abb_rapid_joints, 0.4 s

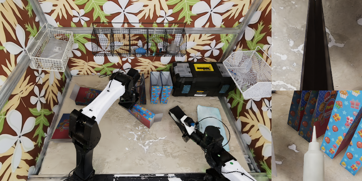R joints 19 38 10 14 -16 -17, 253 -161 161, 78 57 -24, 62 -75 23, 17. L joints -31 112 110 -79 9 -85, 336 77 177, 5 -19 -98, 80 -58 15, 26. Camera -107 68 878, 62 -1 -78, -1 -100 0
T_ROB_R: MoveAbsJ [18.8,37.7,10.0,14.2,-15.7,-17.3], vmax, fine, tool0;
T_ROB_R: g_MoveTo 17.2;
T_ROB_L: MoveAbsJ [-31.4,112.3,110.1,-78.7,9.2,-85.3], vmax, fine, tool0;
T_ROB_L: g_MoveTo 26.4;

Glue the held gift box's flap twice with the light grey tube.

T_ROB_R: MoveAbsJ [20.9,37.9,9.7,18.1,-13.4,-17.0], vmax, fine, tool0;
T_ROB_R: g_MoveTo 13.5;
T_ROB_L: MoveAbsJ [-30.8,117.4,114.7,-77.8,11.1,-94.1], vmax, fine, tool0;
T_ROB_L: g_MoveTo 22.8;
